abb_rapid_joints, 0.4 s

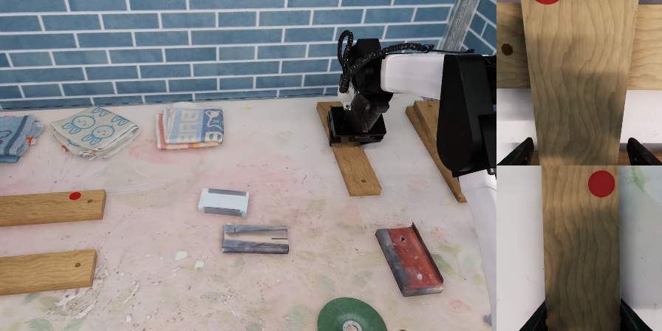R joints 7 142 116 -39 2 3, 573 -241 17, 42 3 -91, 7 -100 0, 58. L joints 28 101 60 -40 4 21, 296 447 33, 16 1 -99, 11 -99 1, 83. Camera -124 1 561, 75 -4 -66, -3 -100 3
T_ROB_R: MoveAbsJ [6.8,141.7,116.1,-39.3,1.6,2.5], vmax, fine, tool0;
T_ROB_R: g_MoveTo 57.8;
T_ROB_L: MoveAbsJ [27.7,101.0,59.5,-40.2,4.0,21.1], vmax, fine, tool0;
T_ROB_L: g_MoveTo 83.2;

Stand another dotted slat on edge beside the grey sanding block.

T_ROB_R: MoveAbsJ [6.7,141.4,117.0,-40.4,1.6,2.5], vmax, fine, tool0;
T_ROB_R: g_MoveTo 17.7;
T_ROB_L: MoveAbsJ [22.4,89.7,59.4,-45.4,0.9,20.0], vmax, fine, tool0;
T_ROB_L: g_MoveTo 84.3;
